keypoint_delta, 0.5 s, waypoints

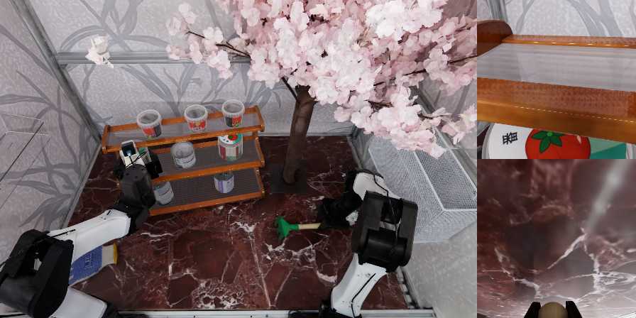R 269 839 399, -42 90 -9, 16 -2 -99, 20. L -329 653 548, -38 8 92, 92 1 38, 84. Camera 887, 0 77 63, 100 0 0

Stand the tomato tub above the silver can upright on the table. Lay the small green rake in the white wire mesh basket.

R500483498501500501500502511 L500500500494500498506500502
